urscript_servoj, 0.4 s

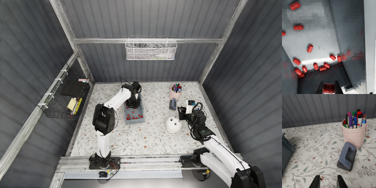R joints 12 47 21 9 -2 13, 308 -225 179, 91 26 -31, 19 -95 -23, 24. L joints -27 115 101 -69 7 -21, 361 101 113, 5 -16 -99, -12 -98 16, 18. Camera -139 62 887, 64 0 -77, -2 -100 -1
servoj([0.2110, 0.8220, 0.3685, 0.1494, -0.0391, 0.2278]) # right
rq_move(194) # right
servoj([-0.4683, 2.0083, 1.7656, -1.2007, 0.1181, -0.3609]) # left
rq_move(209) # left

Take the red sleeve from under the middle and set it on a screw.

servoj([0.4248, 0.6955, 0.3036, 0.2353, 0.0199, 0.3020]) # right
rq_move(195) # right
servoj([-0.4981, 1.9302, 1.8397, -1.2609, 0.3017, -0.3390]) # left
rq_move(220) # left
